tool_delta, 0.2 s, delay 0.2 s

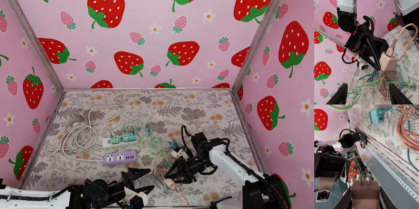R 52 735 242, -86 40 -32, 46 87 -16, 39. L -31 684 220, 91 12 40, 19 75 -64, 65. Camera 887, 0 76 65, 100 0 0

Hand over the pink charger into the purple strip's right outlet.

R506477493525515535461 L502505500497502502501
